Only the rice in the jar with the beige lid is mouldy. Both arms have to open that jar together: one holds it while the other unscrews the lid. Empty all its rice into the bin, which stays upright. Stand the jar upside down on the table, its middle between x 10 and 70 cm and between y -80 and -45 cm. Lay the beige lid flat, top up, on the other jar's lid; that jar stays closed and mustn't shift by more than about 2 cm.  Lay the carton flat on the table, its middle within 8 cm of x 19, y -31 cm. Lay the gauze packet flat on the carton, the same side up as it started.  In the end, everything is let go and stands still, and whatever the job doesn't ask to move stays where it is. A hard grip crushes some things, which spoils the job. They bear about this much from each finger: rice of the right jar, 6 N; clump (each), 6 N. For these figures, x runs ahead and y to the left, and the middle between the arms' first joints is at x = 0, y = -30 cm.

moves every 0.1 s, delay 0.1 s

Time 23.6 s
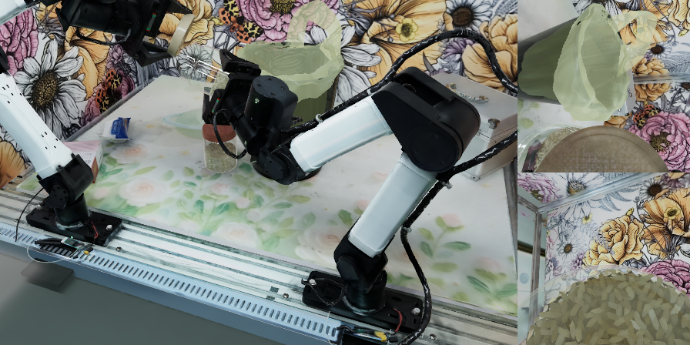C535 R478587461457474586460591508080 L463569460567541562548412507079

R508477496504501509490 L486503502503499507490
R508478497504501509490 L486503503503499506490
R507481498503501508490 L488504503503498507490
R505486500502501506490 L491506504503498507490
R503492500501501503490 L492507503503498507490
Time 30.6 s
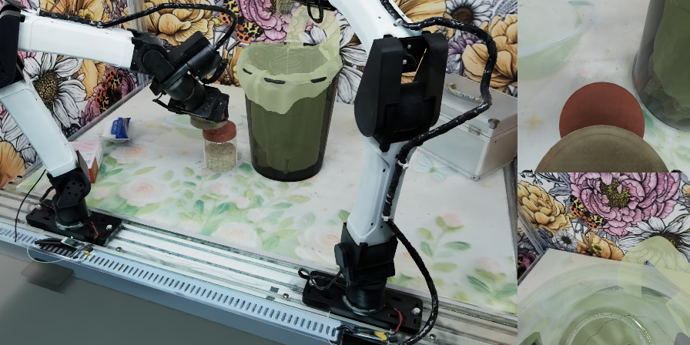C535 R519562500489537592598520504080 L471627491529573562590502457079

R503523505493503496490
R502522505493503496490
R501521504494502497490
R501517503495501498490
R501509501497501499490
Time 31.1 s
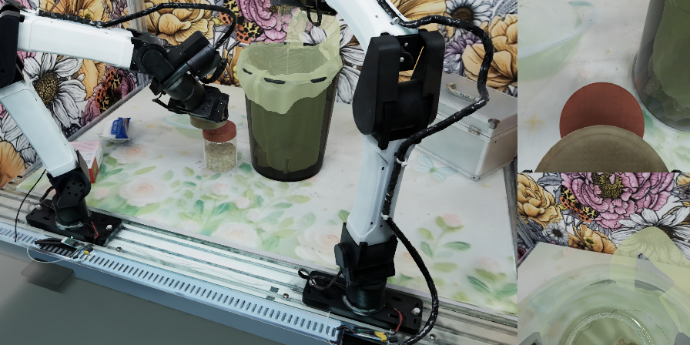C535 R519566501492542591599516501080 L471626491529573562590502457079

R501505500
R500504501
R499503501
hold
hold
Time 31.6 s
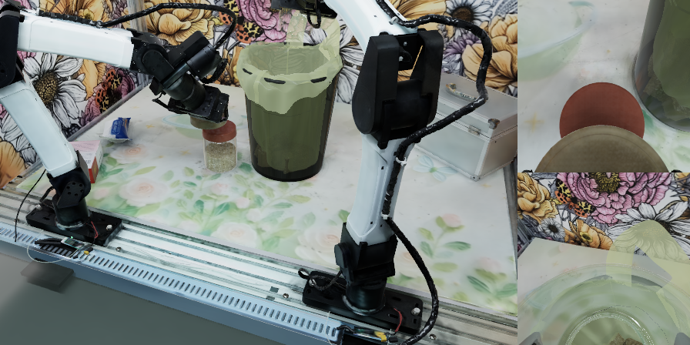C535 R520567501493543590599516500080 L471626491529573562590502457079

hold
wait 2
R508495492 L505505510
R516490485499500499490 L510509520
R525485474498501499490 L514513525
R531479464499500498490 L516517524
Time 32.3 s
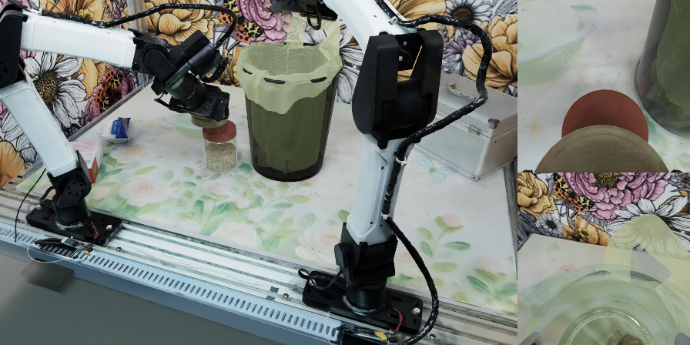C535 R522570500495547588599514498080 L471628495527573563591503459079

R532471459501500499490 L518514520499503499490
R530471455501499499490 L517510515499503498490
R528477454500498498490 L515508511499503498490
R527485454499498498490 L513506508499503498490
R517490466 L511504506499502498490
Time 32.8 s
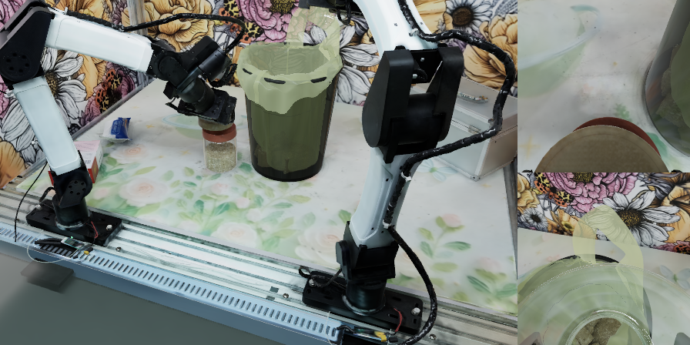C535 R535563486499548588599512494080 L475633501527573563591503458079

R516493466498497499490 L509506504
R517498465497497498490 L507508502
R523500459496498498490 L506510502
R516498466498498498490 L505510501
R513503465498497499490 L505510501
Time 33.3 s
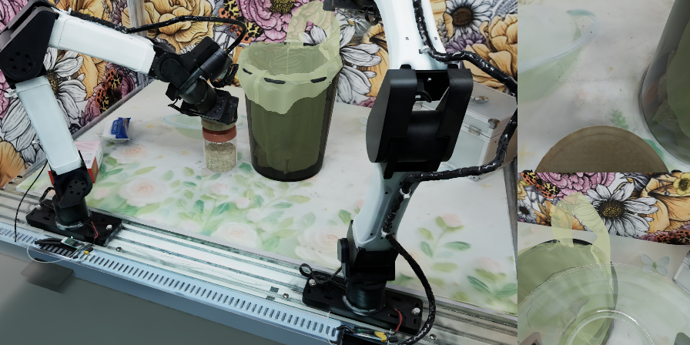C535 R545561474502550586599510492080 L476634501528572563591502458079

R513511466497497498490 L505510501
R517518464496497498490 L504511501
R512525470497497498490 L504511500
R503531479498496498490 L504509501
R497537487499495499490 L504507501
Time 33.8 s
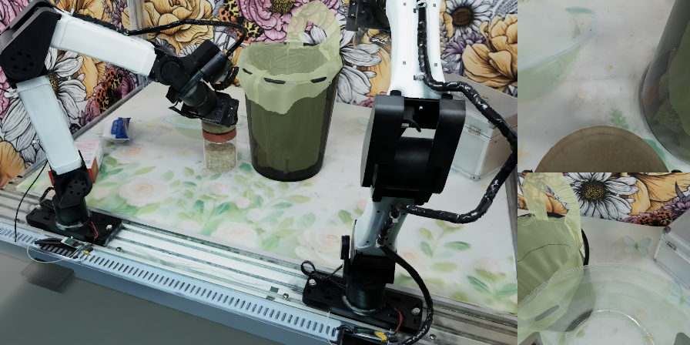C535 R552572462505557582599507489080 L476635501528572563591502458079

R497534496502496499490 L504507501498502500517
R497530501505497498490 L504507501498502500517
R498526503506498498490 L503506500498501500515
R499510504507498498490 L502504499
R500510505508499498490 L501502499
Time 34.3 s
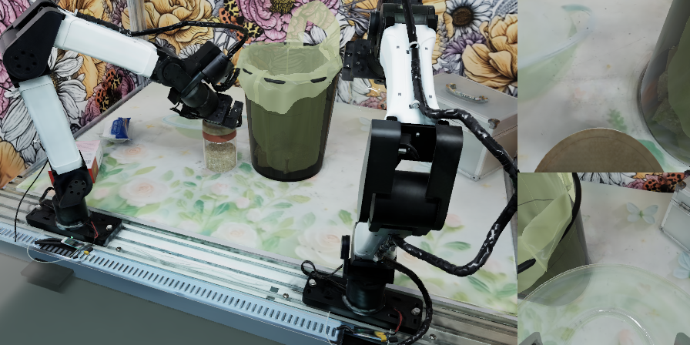C535 R551592460503562578599506491080 L477636502529573562590501457094

R499514505508499497490
R499526503506500497490
R499514503505500498490
R501513505506500498490 L498493497
R501515506507500498490 L497486494
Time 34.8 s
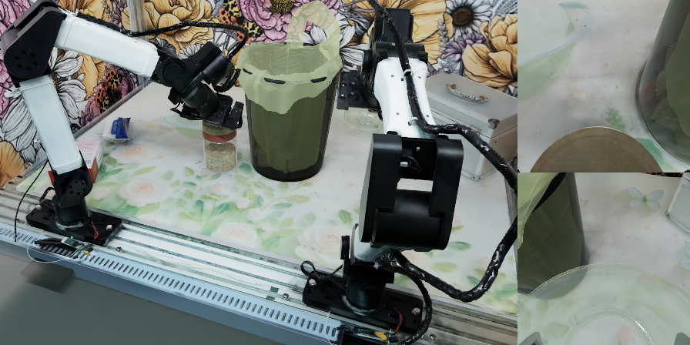C535 R551604461504562578600505492080 L477636501529573561590501456094

R500527504506500498490 L495479492
R499515504505500498490 L496478493
R500513506506500498490 L492468492501500498500
R501513507507501498490 L487464491501501499500
R501526505506501498490 L481460489
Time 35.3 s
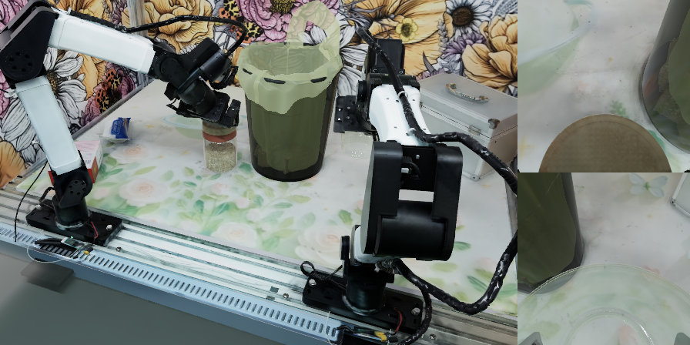C535 R551618461505563578600503492080 L474633499527575560590503456094

R500516504505501498490 L486467491
R500514506506501499490 L478479493499506503500
R501514509508501499490 L470491496497510507500
R501526507506501499490 L462495497495514509500
R501516506506501499490 L471498495496512507500
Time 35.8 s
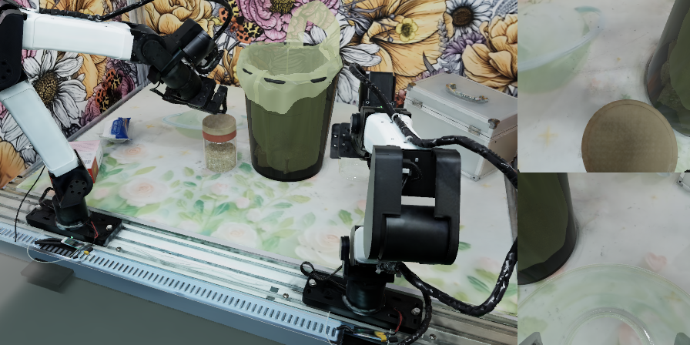C535 R550634460506565576600501491080 L465624499529576558588503452094

R500513508507501499490 L470502492495515509500
R501515510508501500490 L466505492494518510500
R501520509506501500490 L464504493494517510500
R501516508506501500490 L461502492494519510500
R501504510508501500490 L462503489493522511500
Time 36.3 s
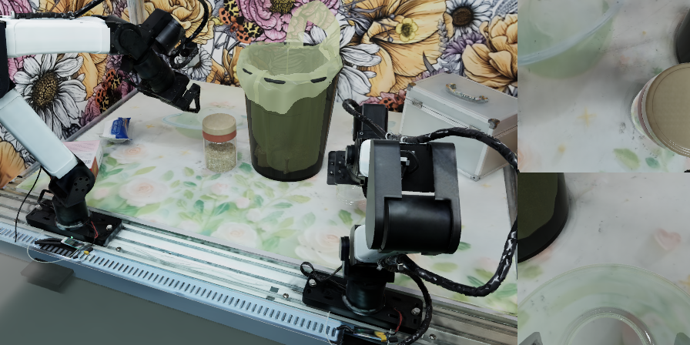C535 R550648459507567574600499491080 L451625501529582550580509440094

R501497511509501500490 L465504489493521510500
R501496509508500501490 L465505488493522510500
R500498508506500501490 L465504487493524509500
R500498506505500501490 L468501489494522508500
R500499506505500501490 L469501488494523508500
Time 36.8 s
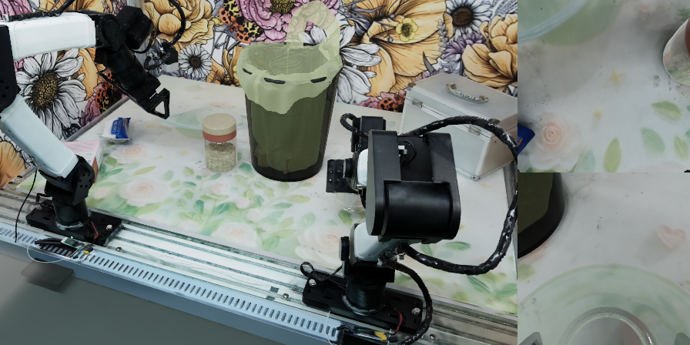C535 R550651460508564576600499491080 L433629501524590537567512427094

R500500505505500501490 L469501489494524508500
R500500505505500501490 L472501491495522507500
R500496505504500501490 L471504491494523507460
R500496504503500501490 L470505491494524507460
R500496503 L473504492495522506465
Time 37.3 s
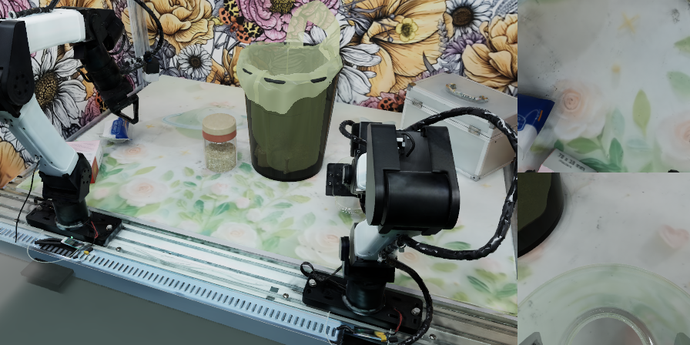C535 R550652461508562578600499491080 L418632500520595525549512414055

R500496503503500501515 L473506492494522507485
R500496502502500501515 L472508492494523507492
R500496502502500501513 L474507493495521506500
R500496501 L471509493495521507500
R500496501 L469511493494522508500
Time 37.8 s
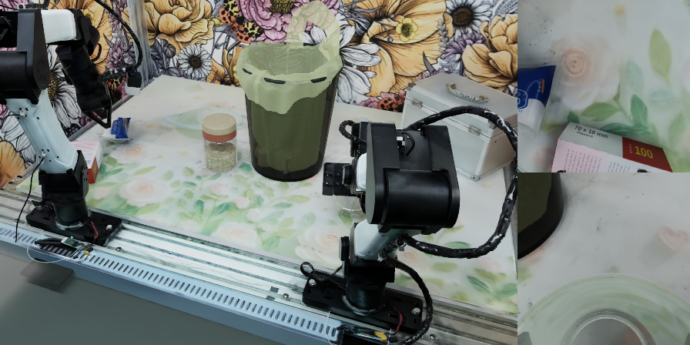C535 R550652461508562578600499491093 L405638500516598515529510405041

R499497501 L469512492494519508500
R499490496 L468515492493520509500
R498483491 L466515492494521509500
R498482488 L469516493494519509500
R498478483 L470517492493518509500
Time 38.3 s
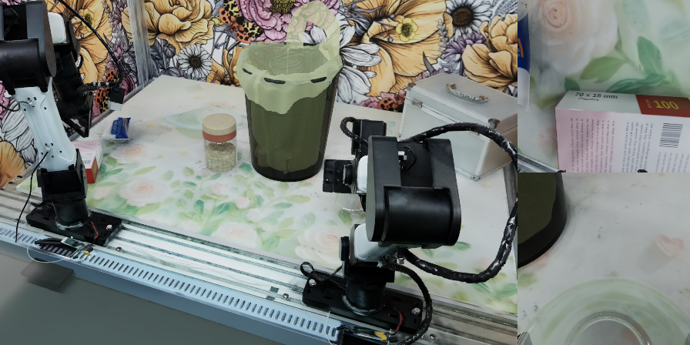C535 R550647460508557582600500491093 L391644500507600506509506401041

R498476479495500501500 L471518492493518508500
R497470478495500501500 L480512492494514506500
R497471479494500501500 L489506492495509503500
R498479480492500501500 L499501492497506501500
R499486482491500501500 L501500492497503500500
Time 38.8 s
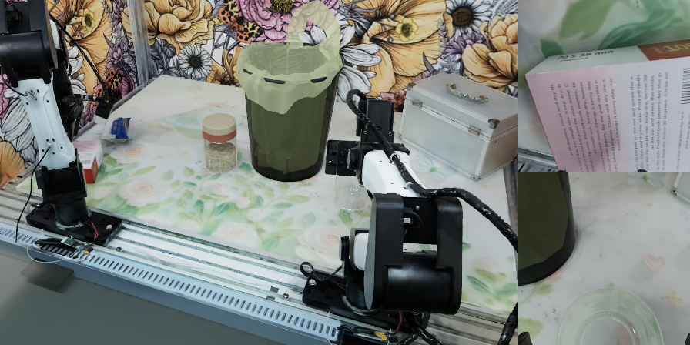C535 R550631455508554584600500490093 L383649500500600503495503400041

R499491484492500500500 L502500491496502500500
R498492487493500500500 L502499491496501499500
R499492489495500500500 L503499491496501499500
R500491491496500500500 L503499492497501499500
R500491492497500500500 L502499494
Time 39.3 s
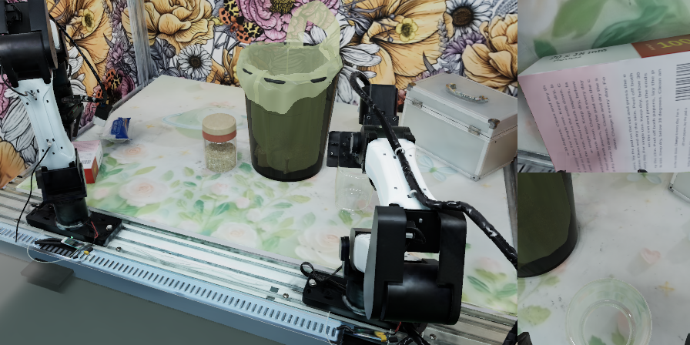C535 R549627452508558581600501490093 L383649499500600500493500400041

R500490493 L501499497
R499490494 L501499498
R499490494
R500492495
R500495496
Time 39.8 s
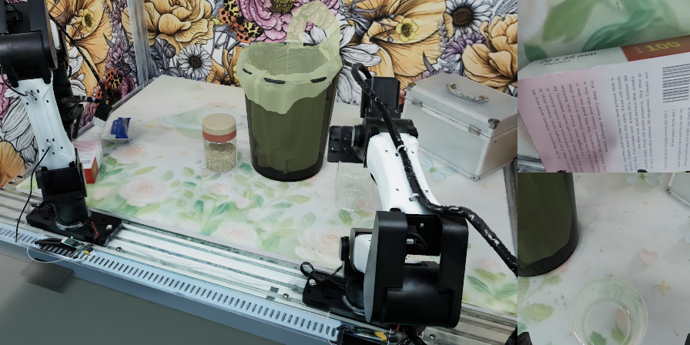C535 R549624451507559581600501490093 L384649498500600499493499400041

R500497497
R500497497
R500497497
R500497497
R500497498
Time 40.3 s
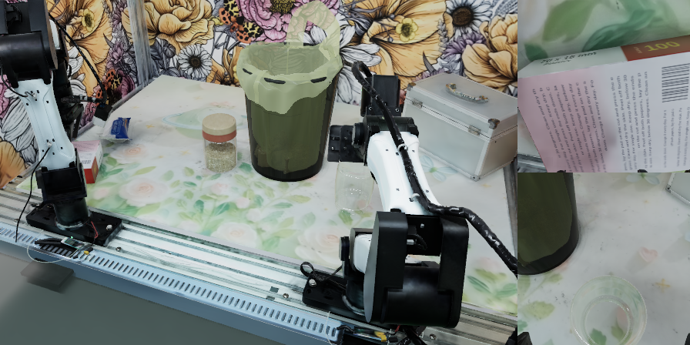C535 R549624450507559580600501490093 L384649498500600499493499400041

R500498499
hold
hold
hold
hold
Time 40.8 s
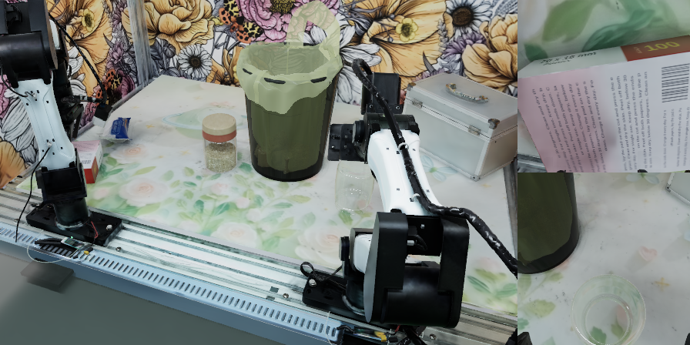C535 R549623450507560580600501490093 L384649498500600499493499400041

hold
L493502498500496503523
L486503494500493506523
L475505490500488510513
L467505488501485513500
L464504491501487511500
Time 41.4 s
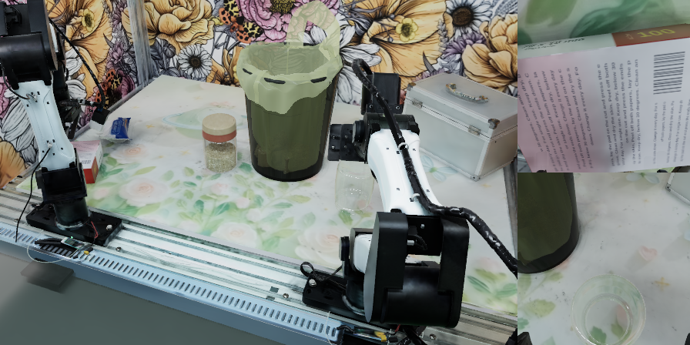C535 R549623450507560580600501490093 L379650494494600498501498400063

L463502495501491509500
L469508499501495506500
L476515501501499504500
L487525502
L494530503
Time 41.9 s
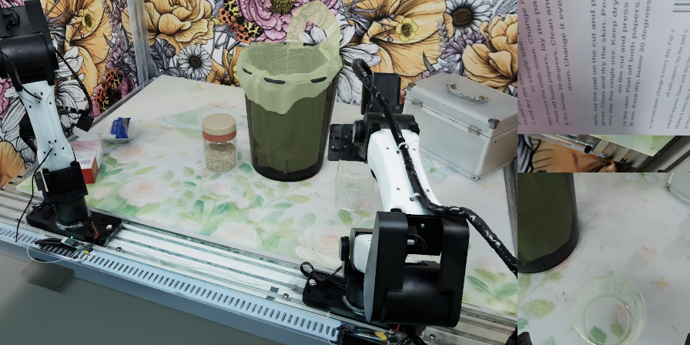C535 R549623450507560580600501490093 L369654491487599498510499400063

L504523506
L510514509
L518506511502503500500
L524503511501505499500
L533502510501510496500
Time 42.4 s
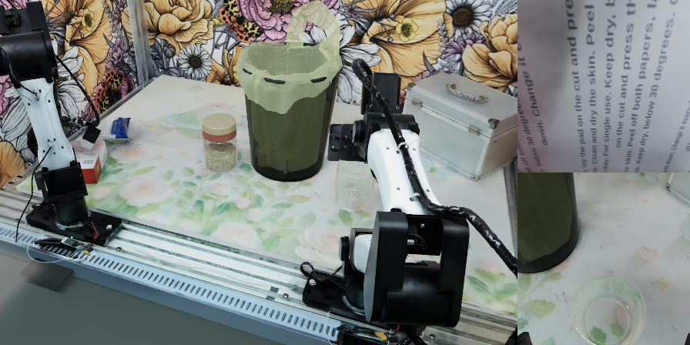C535 R549623450507560580600501490093 L374660493487599498504499400063

L540502510500514493500
L533502507500511493500
L536501504499513492500
L540501502499516491500
L535501500498514492500
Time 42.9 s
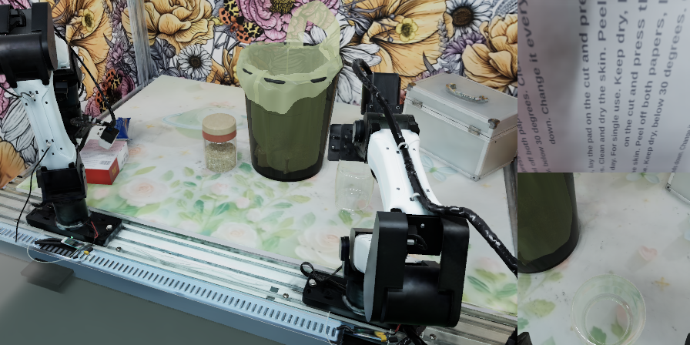C535 R549623450507560580600501490093 L387660497491600501485500401063

L539501497498516492500
L541501494497518492500
L536501494498516493500
L537501489497516494500
L539501486497516496500
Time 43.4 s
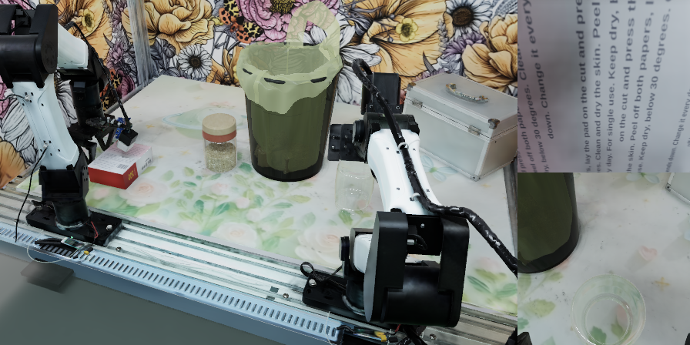C535 R549623450507560580600501490093 L400660497496600502463500407063

L539501484497516496500
L539501480497512497500
L538501477497506497500
L539501476498504497500
L539501474497500498500
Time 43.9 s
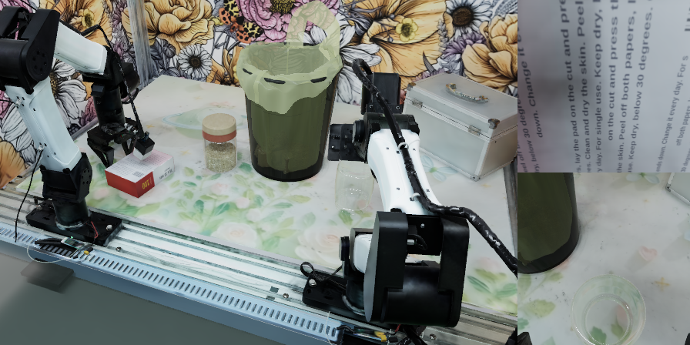C535 R549623450507560580600501490093 L416660490498600502443500418063

L538501473497497498500
L538500473497494498500
L537500472498492498500
L537501473498490498500
L536501473498490498500
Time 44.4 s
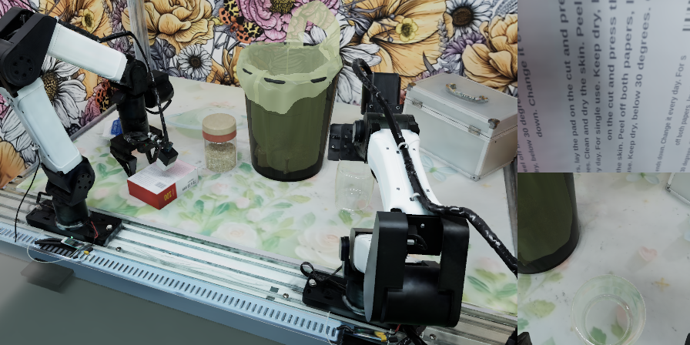C535 R549623450507560580600501490093 L432660480498600502441501420063

L536501474497486499500
L538501474497484499500
L539500476498482499500
L542498478499480497500
L544497480499479497500
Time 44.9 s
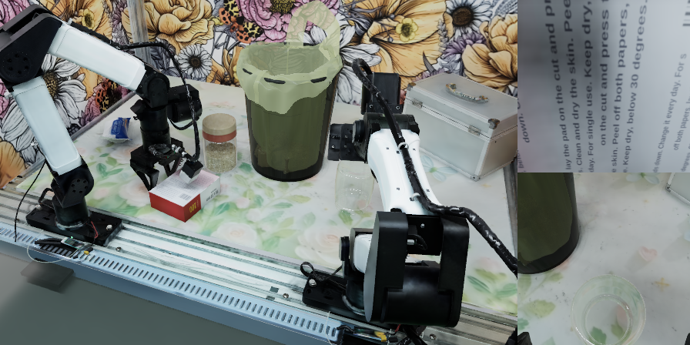C535 R549623450507560580600501490093 L444660469497600501448499414063

L546498481499478497500
L548498482499478497500
L546499483499478497500
L542499486499480497500
L537499489499482497500
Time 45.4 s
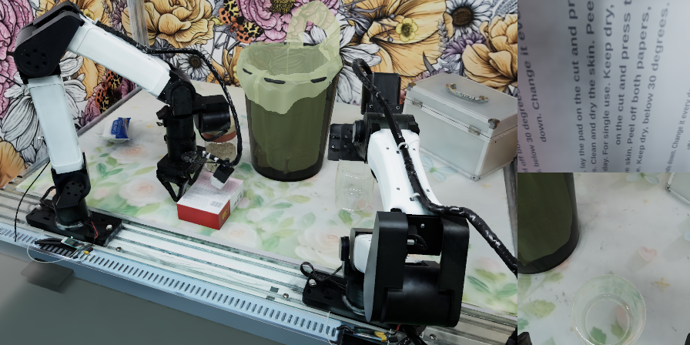C535 R549623450507560580600501490093 L459660461496600501466500406063

L532499491499485497500
L528499493500488497500
L524500494499490497500
L521500495499491498500
L520500496499493498500
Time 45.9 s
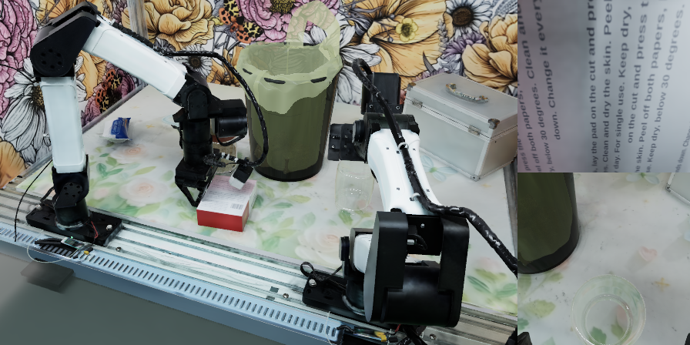C535 R549623450507560580600501490093 L466660458497600501478500403063

L519500496499494498500
L519501496499494498500
L518501496499494498500
L517501497499495498500
L514501498499497498500
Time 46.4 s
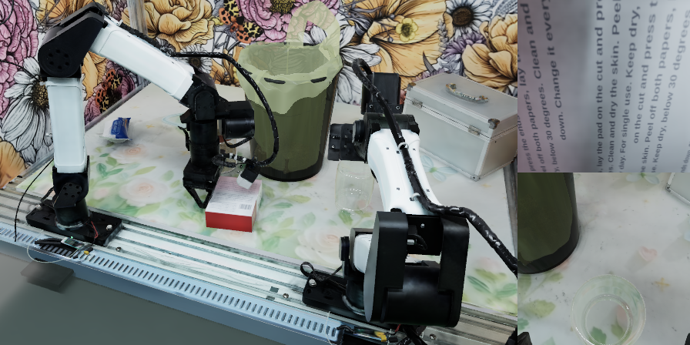C535 R549623450507560580600501490093 L470660457497600501483500401063

L512500499499498498500
L511500499
L511500499
L511501499
L509501499
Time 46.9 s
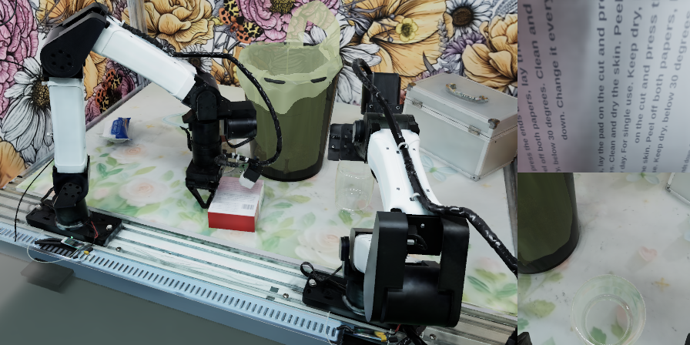C535 R549623450507560580600501490093 L471660457498600500484500401063

L506501499
L505500500
L504500500
L503500500
hold
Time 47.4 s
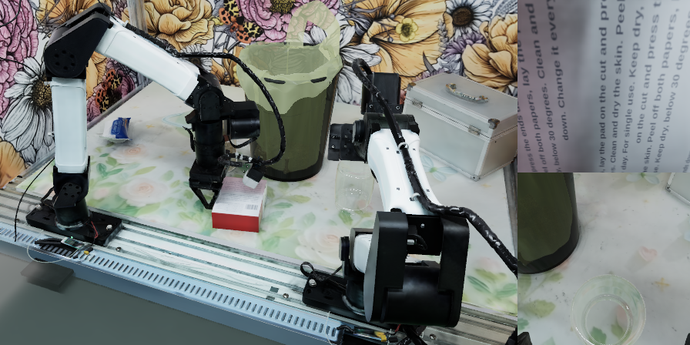C535 R549623450507560580600501490093 L473660456499600500485500401063

hold
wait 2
L490493502
L480486504501499500500
L468481510500495500531
L456479515500491501531
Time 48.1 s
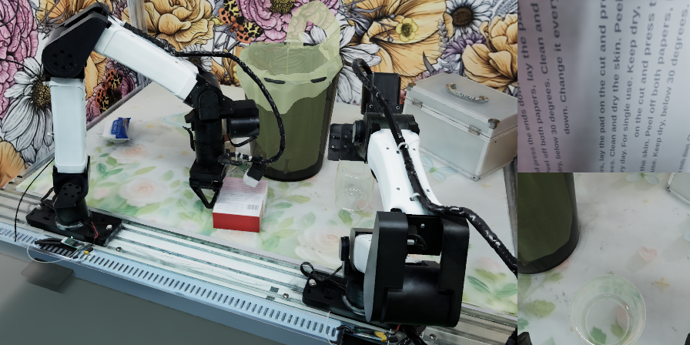C535 R549623450507560580600501490093 L471658457501600500486500401078

L451482518500488503517
L449487518499487504500
L449490517499486505500
L450491517499485504500
L450491517499485504500
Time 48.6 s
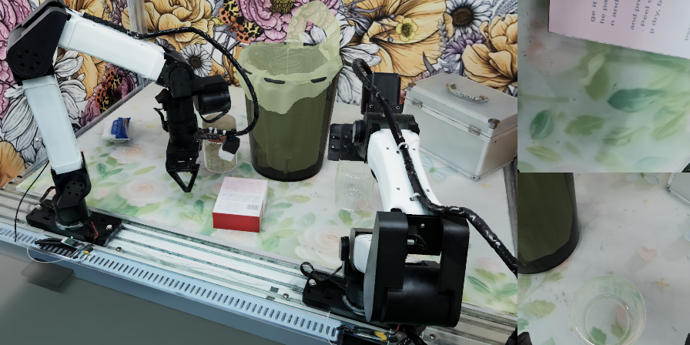C535 R549623450507560580600501490093 L457651466502600501507501400094

L450491517499485504500
L452492515499486504500
L453493515498486504500
L453494516498485504500
L459496512498487504500
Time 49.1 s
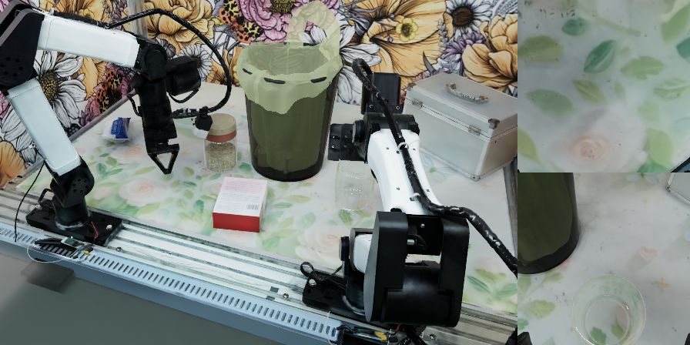C535 R549623450507560580600501490093 L442647477502600502532501405094

L460496513498486504500
L460496515497485503500
L467497511498488503500
L472496513498487502500
L475496517499485502500
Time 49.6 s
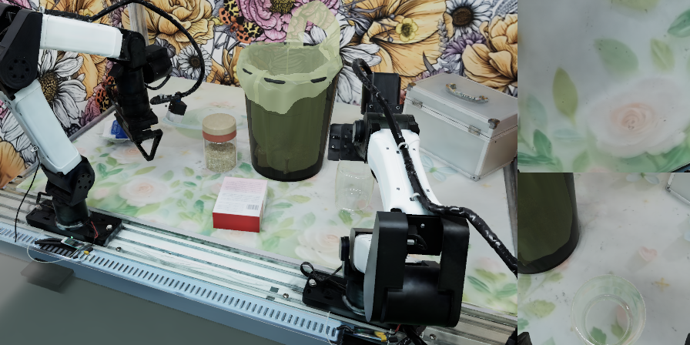C535 R549623450507560580600501490093 L430646484501600500552500415094

L474497524499480502500
L476499526499478502500
L479500526499477502500
L481500528500476501500
L482500529501475501500
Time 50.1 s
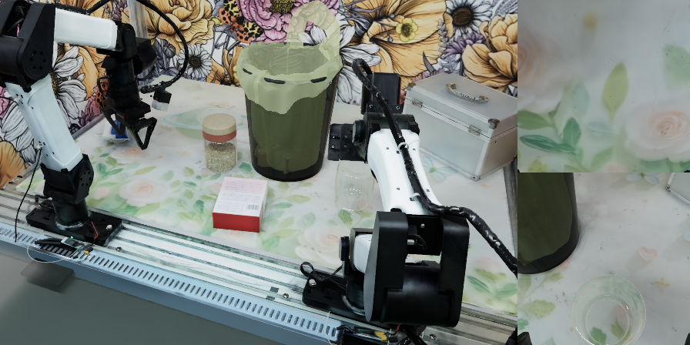C535 R549623450507560580600501490093 L422646495500600499575499433094

L482501529501474501500
L482501529500473501500
L481501529500473501500
L481501529500473501500
L482501528500473501500
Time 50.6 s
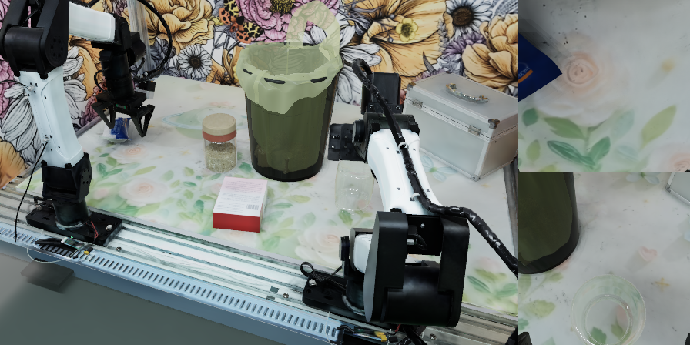C535 R549623450507560580600501490093 L416647508500600499592499462094

L482501528500473501500
L482501528500472501500
L481501527499472501500
L482501525499473501500
L486501516499480501500
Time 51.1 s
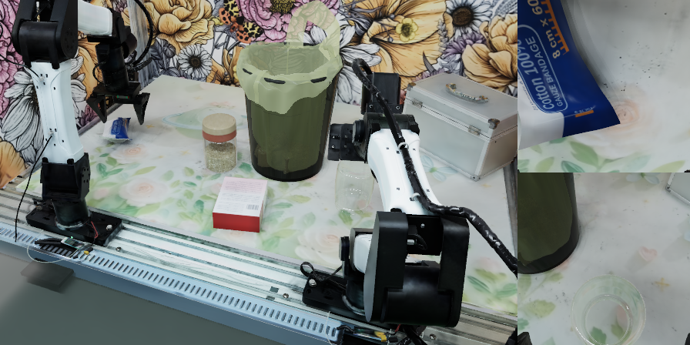C535 R549623450507560580600501490093 L410648522501600500600499494094

L487501511498482501500
L488500509498484501500
L488500510498485501500
L488501507497486501500
L490501501497490501500
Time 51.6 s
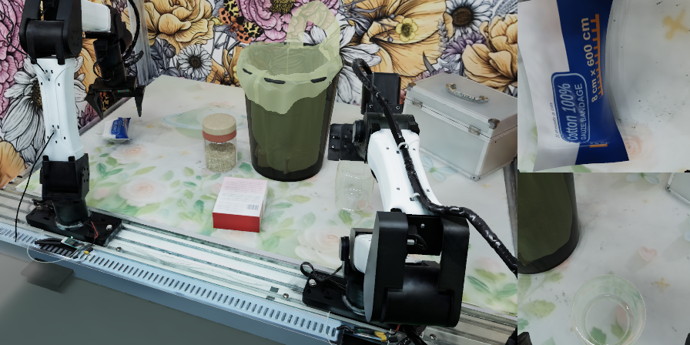C535 R549623450507560580600501490093 L407648529501600502599499513094

L491501499497491501500
L491501499497492501500
L491501501497492501500
L490501502497492501500
L491501501497492501500
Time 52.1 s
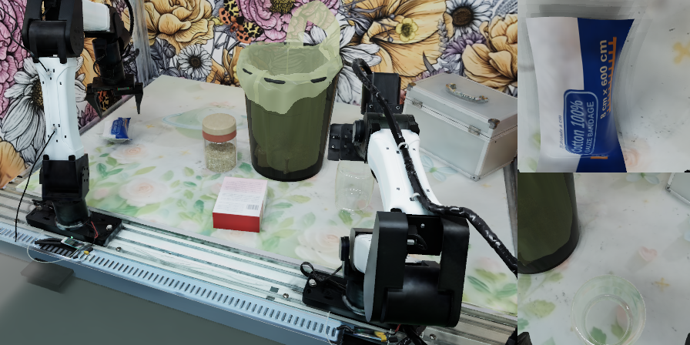C535 R549623450507560580600501490093 L406648532501600502598499522094

L492500498497494501500
L493500495497496501500
L494500493496497501500
L494501493496498501500
L494501493497498501500
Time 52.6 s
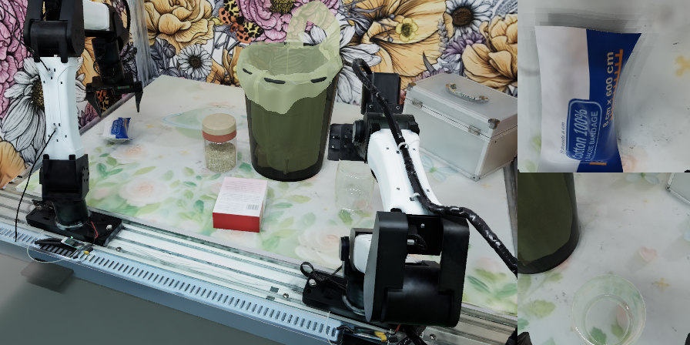C535 R549623450507560580600501490093 L406648533501600501597499526094

L494501493497498501500
L495501494497499501500
L496501495
L498501496
L499501498
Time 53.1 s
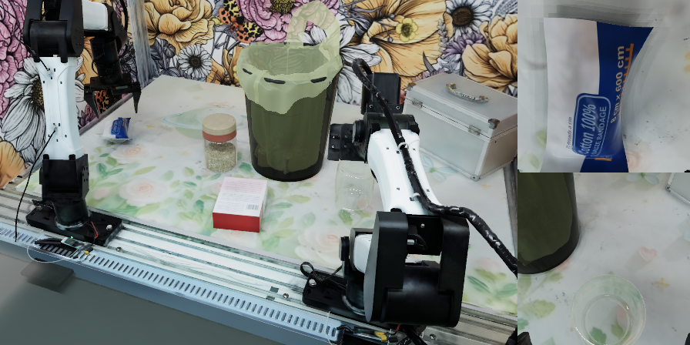C535 R549623450507560580600501490093 L404648532501600499596500527094

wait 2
L495507503500501501500
L490514505500503501500
L489524506500503501500
L490532506501503501500
L495533504501503501500
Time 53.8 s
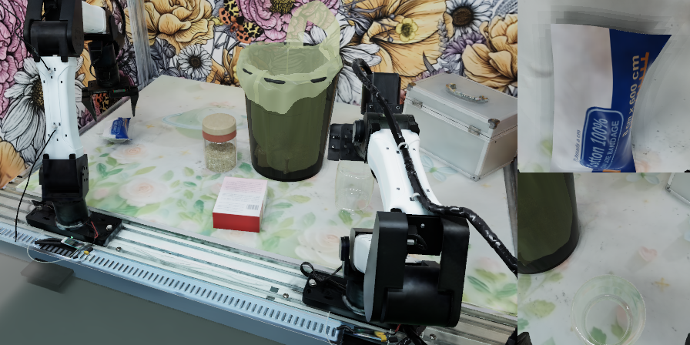C535 R549623450507560580600501490093 L402654532501600497596500527094

L498531505502503501500
L499524507503503501500
L498520507503502501500
L499513506503502501495
L499508505503502501495
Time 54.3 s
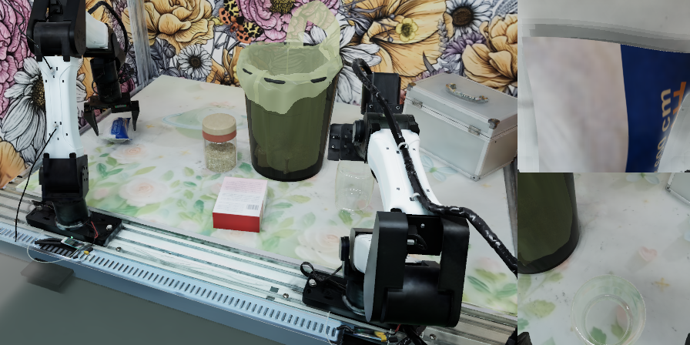C535 R549623450507560580600501490093 L401663532501600497597500526093

L499504503502502501495
L499503502501502501495
L499503501501502501495
L499503501501502501495
L499503500501501501495
